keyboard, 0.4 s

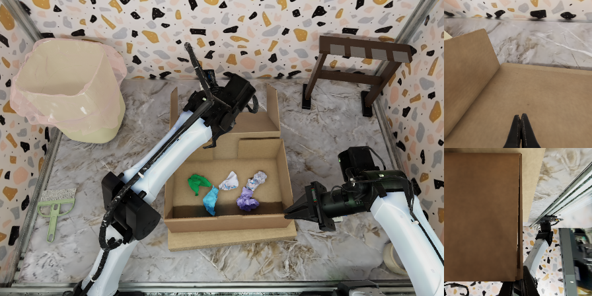R 160 677 196, -79 62 -3, 4 1 -100, 8. L -49 662 474, -26 74 62, 96 16 21, 0. Camera 850, 0 87 48, 100 0 0

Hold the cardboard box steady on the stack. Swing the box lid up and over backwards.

R> x8 L> d6 f21 s4 k8 e11 l2
